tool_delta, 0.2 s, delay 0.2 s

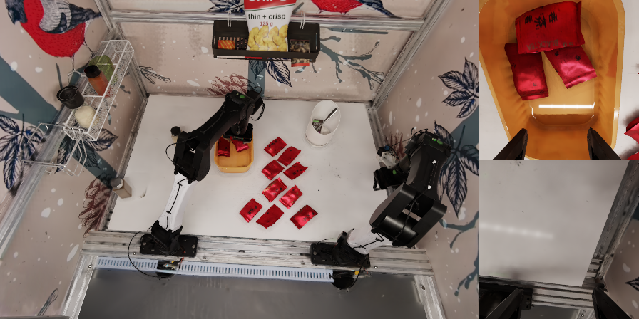R 505 816 371, 0 100 -1, 99 1 12, 61. L -11 855 595, -10 99 12, 99 11 -12, 54. Camera 974, 0 86 51, 100 0 0

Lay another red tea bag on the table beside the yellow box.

R500500500500500500499 L504468497507496488501
